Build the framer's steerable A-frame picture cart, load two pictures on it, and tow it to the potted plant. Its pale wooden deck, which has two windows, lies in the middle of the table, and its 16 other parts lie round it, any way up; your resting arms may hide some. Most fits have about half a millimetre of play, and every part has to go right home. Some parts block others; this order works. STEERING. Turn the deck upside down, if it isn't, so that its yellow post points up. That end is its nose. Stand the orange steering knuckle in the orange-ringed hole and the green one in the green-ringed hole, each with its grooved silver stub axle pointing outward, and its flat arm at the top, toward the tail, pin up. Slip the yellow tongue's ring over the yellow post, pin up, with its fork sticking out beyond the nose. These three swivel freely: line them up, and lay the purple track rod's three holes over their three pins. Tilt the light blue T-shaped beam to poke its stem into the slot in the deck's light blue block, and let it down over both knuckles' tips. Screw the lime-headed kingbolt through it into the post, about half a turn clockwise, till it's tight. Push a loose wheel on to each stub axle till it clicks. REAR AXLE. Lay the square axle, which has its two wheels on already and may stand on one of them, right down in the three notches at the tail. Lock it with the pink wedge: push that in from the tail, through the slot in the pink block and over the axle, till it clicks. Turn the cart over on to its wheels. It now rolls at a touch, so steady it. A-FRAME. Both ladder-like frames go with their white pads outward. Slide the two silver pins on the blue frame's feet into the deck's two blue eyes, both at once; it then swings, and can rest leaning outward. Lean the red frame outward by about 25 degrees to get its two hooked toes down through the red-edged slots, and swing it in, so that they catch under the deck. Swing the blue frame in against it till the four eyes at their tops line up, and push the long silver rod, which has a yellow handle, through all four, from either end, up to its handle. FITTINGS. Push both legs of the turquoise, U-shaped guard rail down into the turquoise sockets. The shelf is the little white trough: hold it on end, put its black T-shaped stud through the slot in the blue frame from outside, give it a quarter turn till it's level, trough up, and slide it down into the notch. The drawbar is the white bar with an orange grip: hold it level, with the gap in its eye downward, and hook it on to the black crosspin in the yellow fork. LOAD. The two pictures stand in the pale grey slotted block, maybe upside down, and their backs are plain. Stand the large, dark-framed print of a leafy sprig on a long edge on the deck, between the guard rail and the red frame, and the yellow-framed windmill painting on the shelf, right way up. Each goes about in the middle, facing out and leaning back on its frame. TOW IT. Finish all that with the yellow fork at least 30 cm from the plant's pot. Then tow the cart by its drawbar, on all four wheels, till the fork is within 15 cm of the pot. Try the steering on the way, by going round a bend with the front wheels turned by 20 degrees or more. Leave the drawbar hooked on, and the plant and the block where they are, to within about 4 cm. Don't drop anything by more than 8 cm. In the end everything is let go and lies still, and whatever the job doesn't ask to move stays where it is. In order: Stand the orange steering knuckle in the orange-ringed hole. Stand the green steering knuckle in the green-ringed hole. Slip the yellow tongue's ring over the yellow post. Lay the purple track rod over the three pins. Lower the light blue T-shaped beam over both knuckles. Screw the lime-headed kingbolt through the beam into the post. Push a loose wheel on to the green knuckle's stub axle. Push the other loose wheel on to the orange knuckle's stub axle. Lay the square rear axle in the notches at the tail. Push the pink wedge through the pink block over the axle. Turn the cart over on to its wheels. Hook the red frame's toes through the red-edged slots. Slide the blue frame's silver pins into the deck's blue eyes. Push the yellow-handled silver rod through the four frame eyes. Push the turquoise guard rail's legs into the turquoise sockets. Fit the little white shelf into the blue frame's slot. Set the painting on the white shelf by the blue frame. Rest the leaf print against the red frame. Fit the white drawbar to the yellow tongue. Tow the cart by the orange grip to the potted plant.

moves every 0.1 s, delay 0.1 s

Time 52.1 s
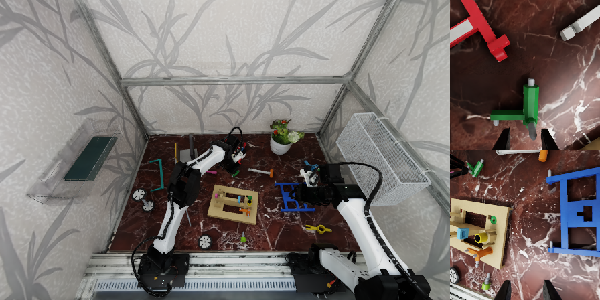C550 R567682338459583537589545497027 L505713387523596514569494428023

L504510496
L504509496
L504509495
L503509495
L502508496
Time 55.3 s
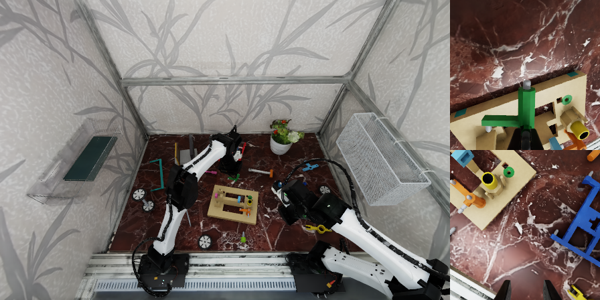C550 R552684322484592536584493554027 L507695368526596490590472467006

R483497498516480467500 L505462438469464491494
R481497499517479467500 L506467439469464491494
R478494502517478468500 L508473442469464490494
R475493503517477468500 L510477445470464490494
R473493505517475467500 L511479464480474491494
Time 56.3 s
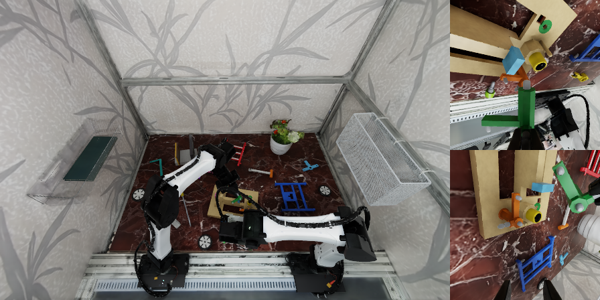C550 R520687319517573566498433574027 L509685339549581469584465541006

R454489517516468462500 L501490496499500496494
R451489520516468461500 L500491497
R468489517513477470500 L500495498
R486490511510485479500 L500499499
R501491505507491487500
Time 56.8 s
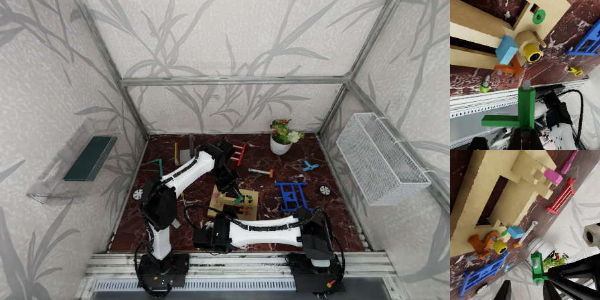C550 R503686324517559579457433560027 L510682338552579468583462541006

R502492503506494491500
R503493502505496493500
R503494502504497494500
R504496501503498495500
R504497500502499496500
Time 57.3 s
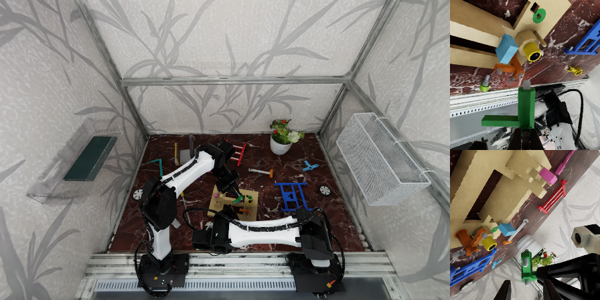C550 R503685325516554582449433554027 L510682338552579468583462541006

R503499500
R503500500
R502501500
hold
hold
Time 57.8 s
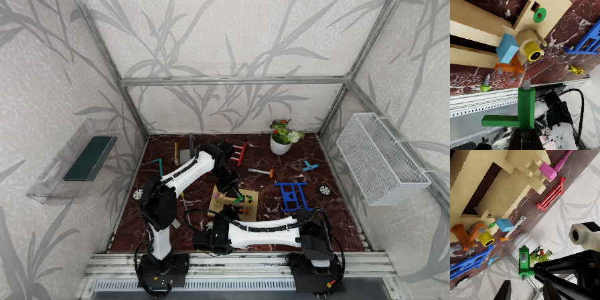C550 R504684325517553583447434553027 L510682338552579468583462541006

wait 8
R502507508500501499500
R503512515500501497500
R503512515
R501511517
R499509516
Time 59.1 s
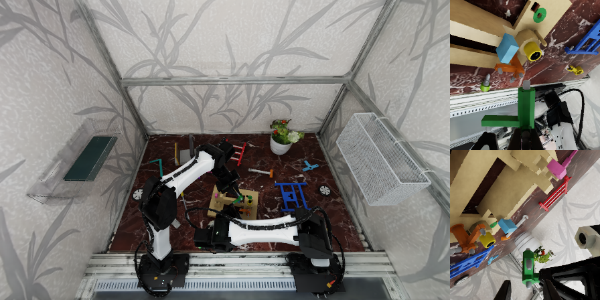C550 R505687328519553583445436554027 L510682338552579468583462541006

R498508515
R498506514
R497503511
R497501510
R497500510501500503500
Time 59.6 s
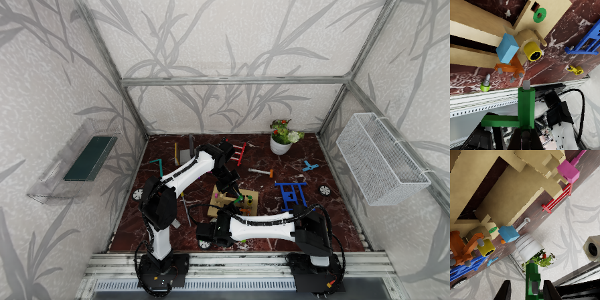C550 R506691331520553582444437554027 L510682338552579468583462541006

R498500511502500503500
R499500511502500503500
R499499510502500503500
R498496508502500503500
R497494506502500503500
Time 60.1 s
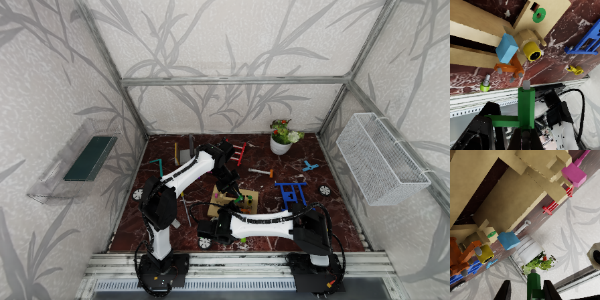C550 R506693334520553582443438554027 L510682338552579468583462541006

R498493505502500503500
R498493504502500503500
R498493504502500503500
R499493504501500503500
R500494503
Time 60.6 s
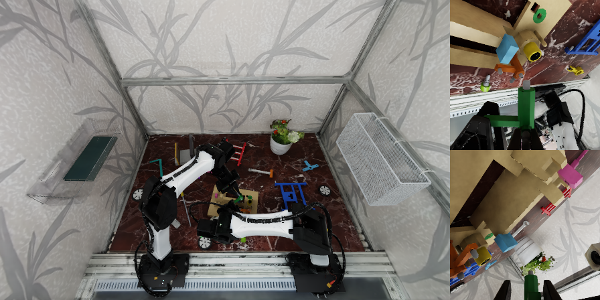C550 R506693334519553583444437553027 L510682338552579468583462541007

R500495502
R500496500
hold
hold
hold
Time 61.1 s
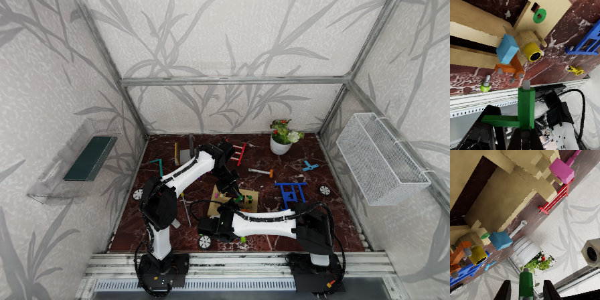C550 R506691335518553583445435553027 L510682338552579468583462541007

hold
R500500499500500500492
R500500499500500500492
R500500499500500500485
R500500500500500499487
R500500500500500499490
R500500500500500500493
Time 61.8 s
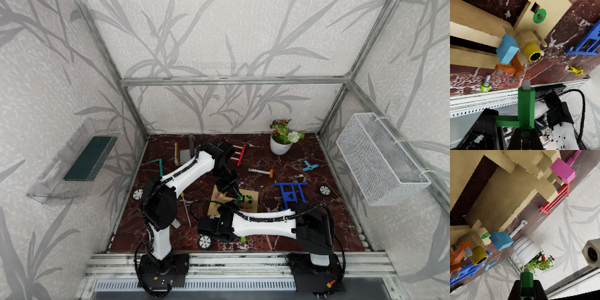C550 R506691335518553583445435553009 L510682338552579468583462541007

R500500500500500500493
R500500500500500500495
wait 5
L499500500
L499499500
L499499500500500500514
L499499500500500500514
L499500500500500500511
hold
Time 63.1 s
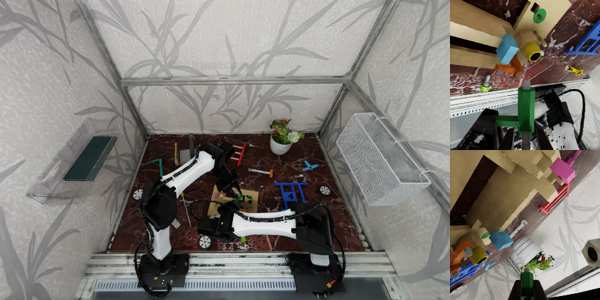C550 R506691335518553583445435553009 L510682338552579468583462541019

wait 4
L495493503
L490486505
L487480508
L485479508
L470487503505501502500
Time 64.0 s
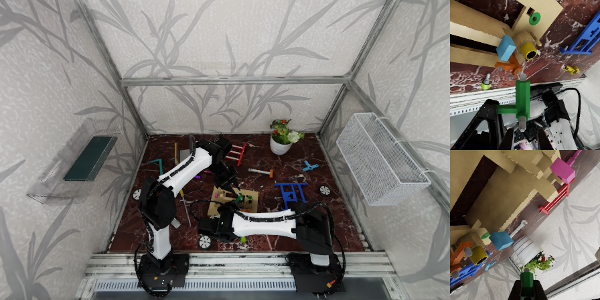C550 R506691335518553583445435553009 L507676341554579470582460541019

L455495499511502503500
L438503494520502505500
L429503492529503505500
L428504495536504505500
L429507501539505505500
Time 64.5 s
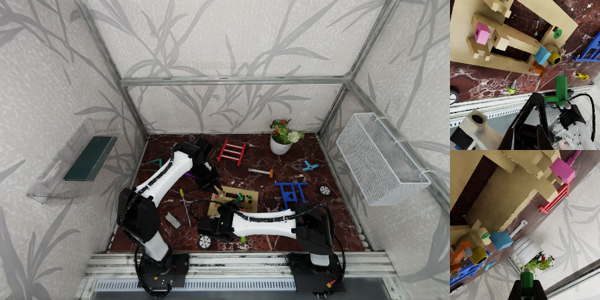C550 R506691335518553583445435553009 L487677339550585483584458535019

L430511505539505506500
L430512507540506507500
L430511507540506507500
L430510506540507508500
R508490519489510501492 L455505508530508507500
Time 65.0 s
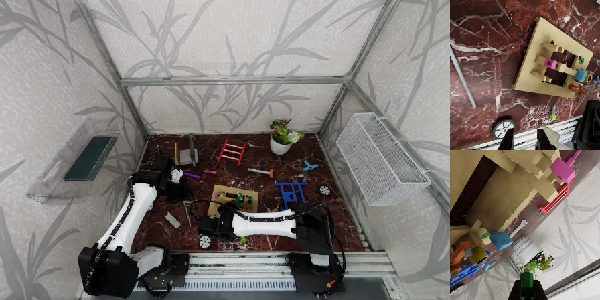C550 R506691335518553583445435553009 L452682336543586526586452516019

R516480538477519503492 L482501508520510505500
R526480550468527507492 L503498509512512502500
R536494546462528506492 L505499507508508500500
R539523525458526506492 L505500505505505499500
R533540510456525509492 L505501504504503498500
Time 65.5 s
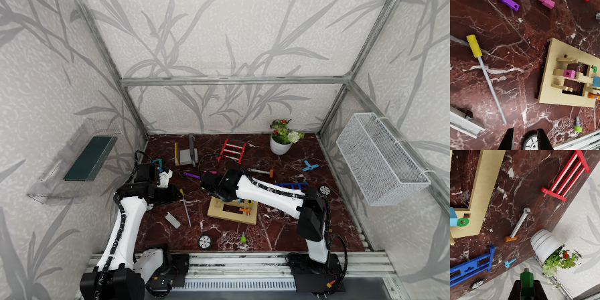C550 R515679358532576557478447582009 L447682337541584536589455503019

R519558495457526513492 L503500503503502499500
R504567485459528517492 L502499502
R490568477464526514492 L501498502
R481564473468523511492
R480543477477516508492
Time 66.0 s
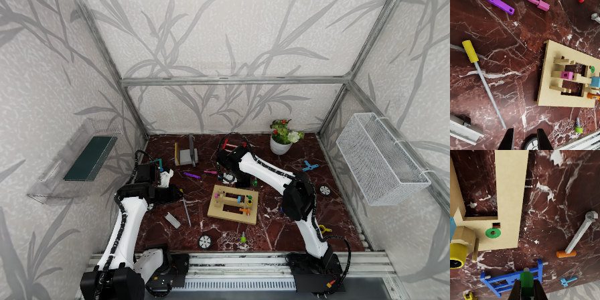C550 R521700358531595509513486598009 L447682338543583537589454500019

R486523482485510505492
R492508487491506504492
R494504490494504503492
R496505491494503502492
R497505491495503501492
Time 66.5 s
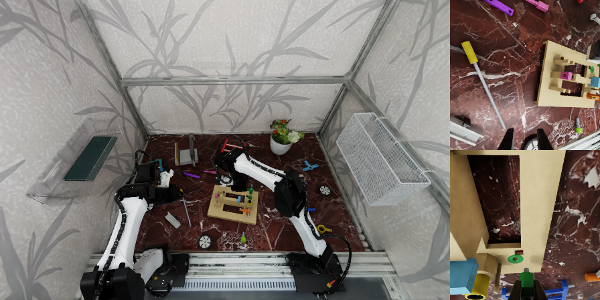C550 R518705356527596500520495598009 L448682338543582537589454500019

R498505493495502500492
R499505496497502500492
R500505498
R500504499
R501503499
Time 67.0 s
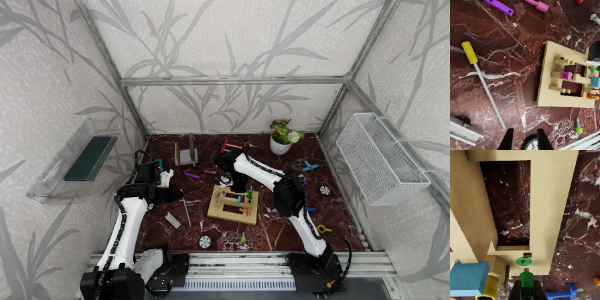C550 R517705354526597496522498598009 L448682338543582537589454500019

R501502500
R501502500
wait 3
R501502500
R501503500
R501504499
R500505500
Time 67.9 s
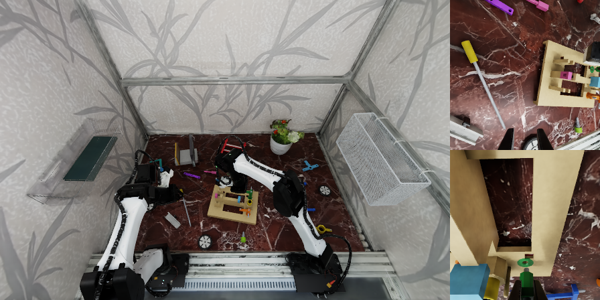C550 R518706353527596495522499597009 L448682338543583537589454500019

R499504501
R498503502
R497501503
R497500503
R497498503
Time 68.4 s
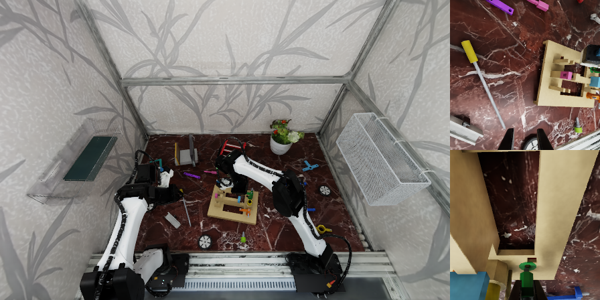C550 R519708353528596494522500597009 L448682338543583537589454500019

R497499503
R497500503
R497501503
R497503503
R497504503
R497504503
R497504503
R497504503
R497504503
R497504503
R497504503
R497504503
R497504503
R498504503
R499504503
R499504504
R499504505
R497504504
R495504504
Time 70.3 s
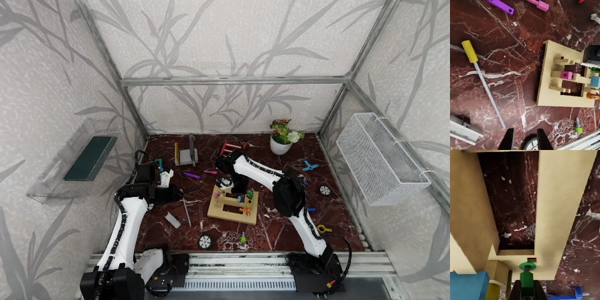C550 R519708353527596494523500597009 L448682338543583537589454500019

R494504503
R493504502
R494504502
R495504502
R496504502
R497504501
R498504502
R500504503
R500504504
R499504504
R497504503
R495504502
R495504502
R496504502
R497504503
R497504503
R497504503
R497504503
R497504503
R497504503
R498504503
R500504503
R500503504
R500503505
R497503504
R495503504
R494503503
R492504502
R493504501
R494503501
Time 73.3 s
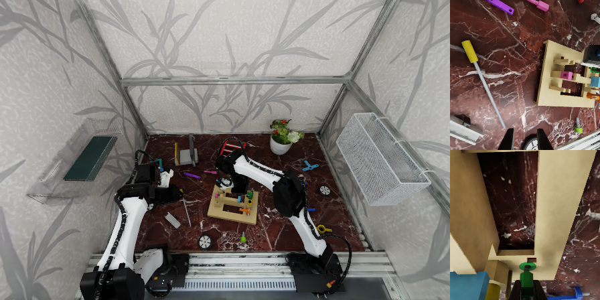C550 R519708353527596494523499597009 L448682338543583537589454500019

R496503501
R497504500
R499503501
R501504502
R501504503
R500503504
R498504503
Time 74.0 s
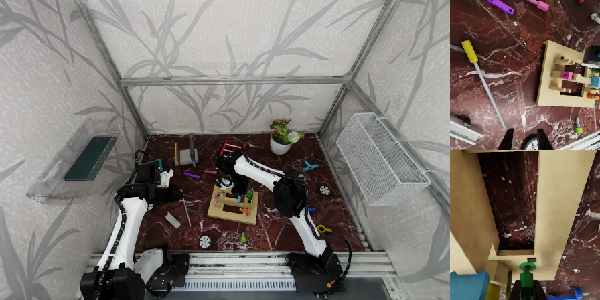C550 R519708353527596495522499597009 L448682338543583537589454500019

R496504502
R496503502
R496503502
R496503502
R497503502
R497503503
R497503503
R497503503
R497503503
R497505503
R497507503
R497509503
R497511503
R497511502
R498511502
R498511502
R498511502
R498511502
R498511502
R498511502
R498511502
R499506502
R501502502
R501502503
R500502504
R497502504
R495502504
R494502504
R493502503
R494502501
R494502501
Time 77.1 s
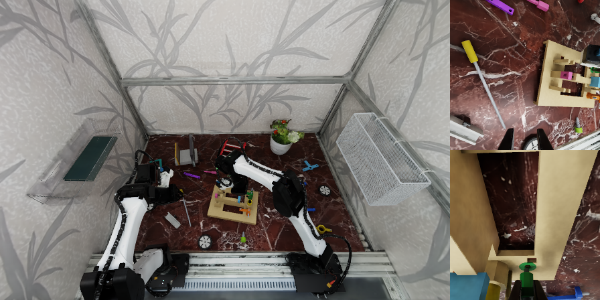C550 R519708353528596494522500597009 L448682338543583537589454500019

R496502501
R498502501
R499502501
R501502502
R502502503
R501502503
R498502501
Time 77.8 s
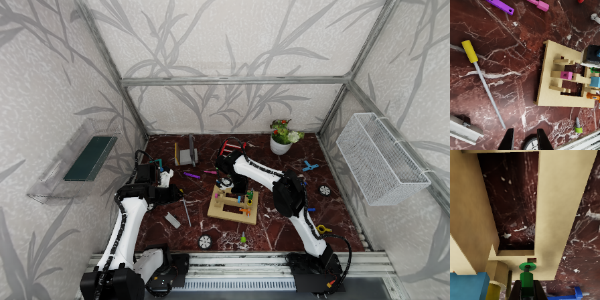C550 R518708353527596494522499597009 L448682338543583537589454500019

R497502500
R497502501
R497502502
R497502502
R497502502
R497502503
R497502503
R497502503
R497502502
R497504503
R497506503
R498508502
R497510503
R497510503
R497510503
R497510502
R497510503
R497510503
R498510503
R497510502
R497510502
R498506502
R500502502
R500499502
R499495501
R499496501
R498496502
R498496502
R497496502
R497496502
R498496503
R498496502
R499496501
R501496499
R501496499
R501496499
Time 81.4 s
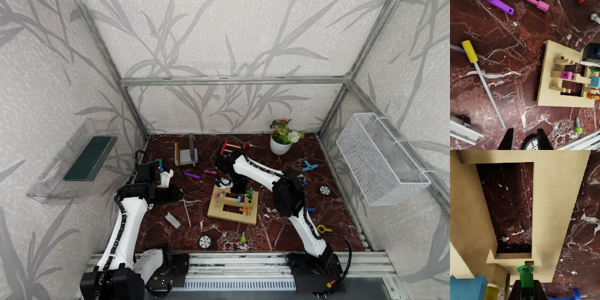C550 R517708354526596496523498597009 L448682338543583537589454500019

R502497498
R502497498
R504498497
R503498497
R503498497
R503498497
R503498497
R503498497
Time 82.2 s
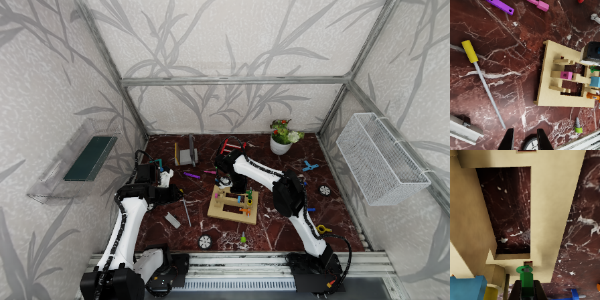C550 R517708354526597496522498597009 L448682338543583537589454500019

R502498498
R502498498
R501499499
hold
hold
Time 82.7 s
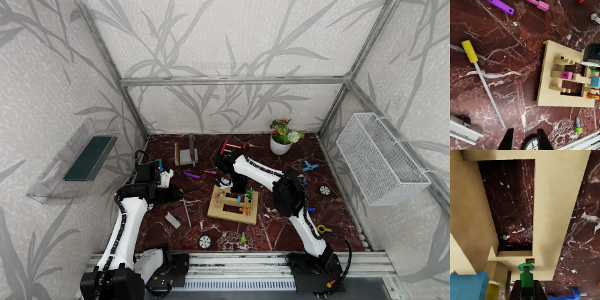C550 R518708353526596495522499598009 L448682338543583537589454500019

R500500500
R500500501500499501492
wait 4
R499501501
R499503501
R499504501
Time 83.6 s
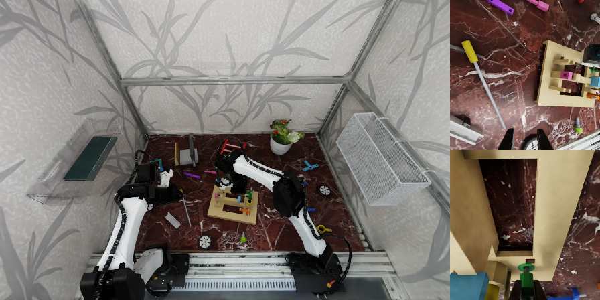C550 R518708353526596495521499598009 L448682338543583537589454500019

R499504501
R499503501
R499503501
R499503501
R499503501
R499503501
R499503501
R499503501
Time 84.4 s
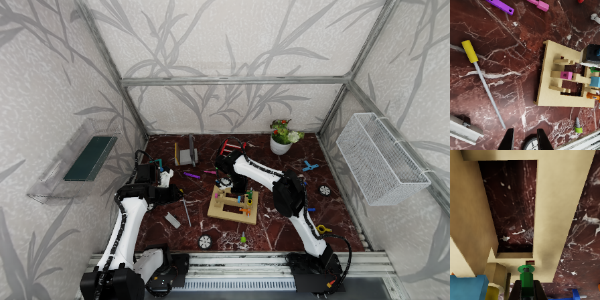C550 R518709353526597495521499598009 L448682338543583537589454500019

R500502501
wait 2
R500502501
R500504501
R500505500
R500507500
R500506500
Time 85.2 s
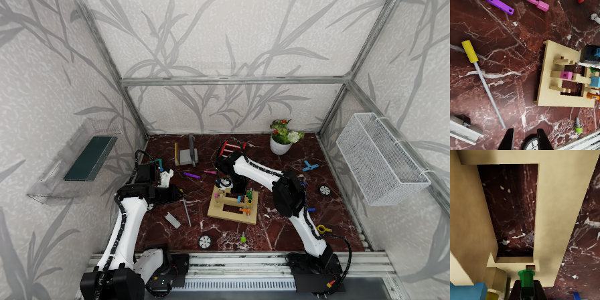C550 R517710353526597495521499598009 L448682338543583537589454500019

R500504500
R500504500
R500505500
R500504500
R500504500
R500500500
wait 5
R500500500500500500514
R500500500500500500510
R500500500500500500507
hold
